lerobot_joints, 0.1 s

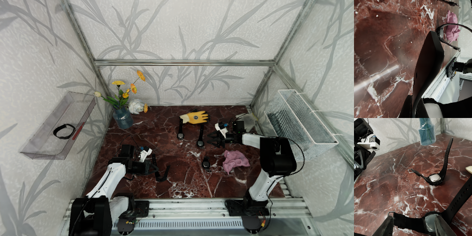R joints 1 105 54 -9 -73 -43, 350 -140 118, 14 96 -24, 95 -20 -25, 49. L joints 1 62 29 -43 52 -1, 172 176 92, 13 -78 -61, -16 -62 77, 3. Camera -121 63 880, 64 -1 -77, -1 -100 0
{"right_j1.pos": 0.8, "right_j2.pos": 104.8, "right_j3.pos": 53.9, "right_j4.pos": -8.6, "right_j5.pos": -73.4, "right_j6.pos": -43.2, "right_grip.pos": 53, "left_j1.pos": 1.0, "left_j2.pos": 62.2, "left_j3.pos": 28.5, "left_j4.pos": -43.3, "left_j5.pos": 52.0, "left_j6.pos": -1.0, "left_grip.pos": 3}

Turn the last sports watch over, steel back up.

{"right_j1.pos": 0.8, "right_j2.pos": 104.8, "right_j3.pos": 53.9, "right_j4.pos": -8.6, "right_j5.pos": -73.4, "right_j6.pos": -43.2, "right_grip.pos": 54, "left_j1.pos": -2.3, "left_j2.pos": 65.0, "left_j3.pos": 26.4, "left_j4.pos": -34.2, "left_j5.pos": 58.4, "left_j6.pos": 8.7, "left_grip.pos": 0}
